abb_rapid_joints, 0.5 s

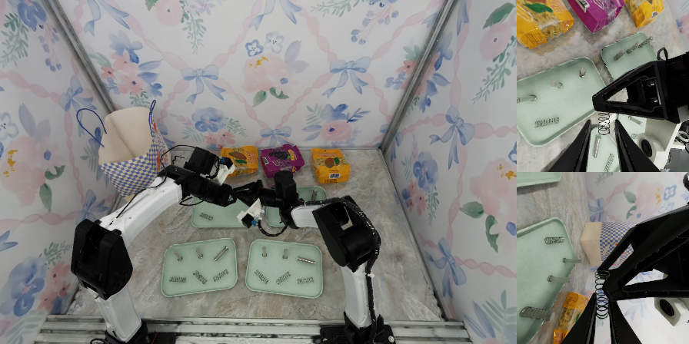R joints 25 118 64 44 -46 -99, 420 28 152, 30 94 -13, 3 12 99, 17. L joints -27 107 93 -46 17 -5, 391 49 162, 27 -48 -83, -49 -81 31, 32. Camera -103 -56 878, 64 1 -76, -3 -100 -3
T_ROB_R: MoveAbsJ [25.2,118.1,63.6,43.7,-46.1,-99.3], vmax, fine, tool0;
T_ROB_R: g_MoveTo 16.6;
T_ROB_L: MoveAbsJ [-27.2,106.9,92.9,-46.2,17.5,-5.4], vmax, fine, tool0;
T_ROB_L: g_MoveTo 31.7;

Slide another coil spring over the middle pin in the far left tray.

T_ROB_R: MoveAbsJ [25.0,118.2,64.0,44.3,-46.7,-44.5], vmax, fine, tool0;
T_ROB_R: g_MoveTo 0.0;
T_ROB_L: MoveAbsJ [-26.7,110.9,104.5,-54.0,17.8,-4.7], vmax, fine, tool0;
T_ROB_L: g_MoveTo 32.8;
